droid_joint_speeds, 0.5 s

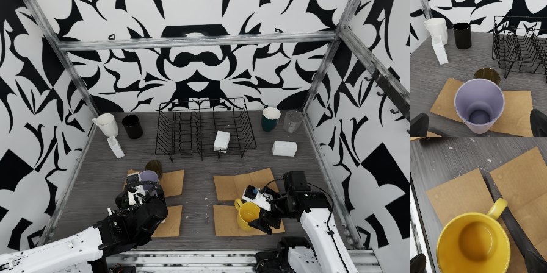R joints -5 45 32 -63 -36 -65, 147 -216 119, 25 57 -78, 90 -43 -3, 95. L joints -64 60 33 -21 -63 -44, 239 159 193, 93 13 -34, 13 -99 -1, 95. Camera -101 -44 868, 62 -3 -78, -9 -100 -3

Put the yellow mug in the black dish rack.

[0.17, 0.01, -0.19, 0.34, 0.05, 0.22, 0.00, 0.00, 0.00, 0.00, 0.00, 0.00, 0.00, 0.01]
